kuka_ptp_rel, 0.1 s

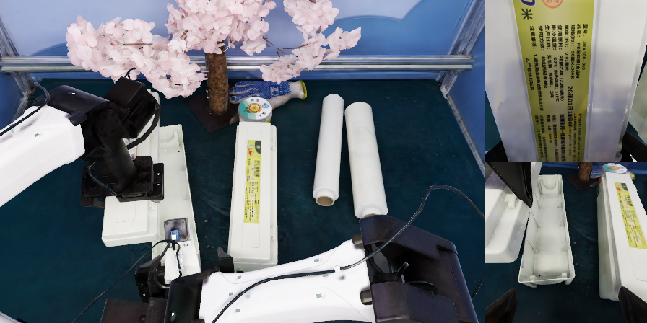R joints 88 113 79 -42 58 72, 161 82 123, 85 7 -53, 10 -99 4, 96. L joints -25 87 73 -68 -3 -30, 265 187 151, 15 0 -99, 9 -100 2, 86. Camera -127 -5 739, 63 -1 -78, -1 -100 0

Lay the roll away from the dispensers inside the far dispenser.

R: PTP_REL {A1 -2.00, A2 -1.58, A3 -1.85, A4 1.21, A5 -1.03, A6 -1.91}
R: GRIP(74.3)
L: PTP_REL {A1 2.91, A2 -1.45, A3 -1.51, A4 -0.12, A5 0.38, A6 3.09}
L: GRIP(44.8)
